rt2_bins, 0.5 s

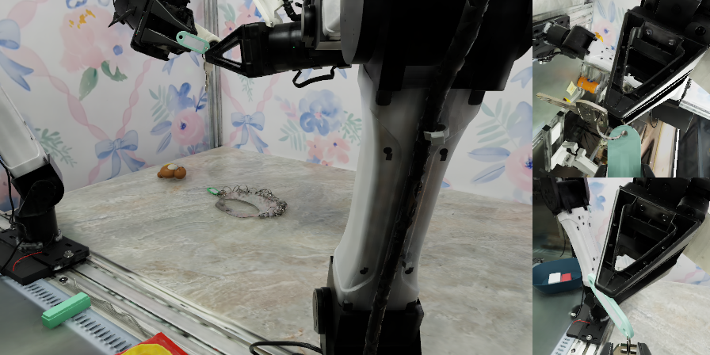R 162 13 334, -26 96 -12, 96 26 -2, 13. L 144 58 357, -24 -93 -27, 26 -33 91, 19. Camera -304 -423 361, 76 57 -31, 60 -80 -1

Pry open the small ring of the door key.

0 129 129 127 140 132 128 219 128 128 128 128 128 128 255
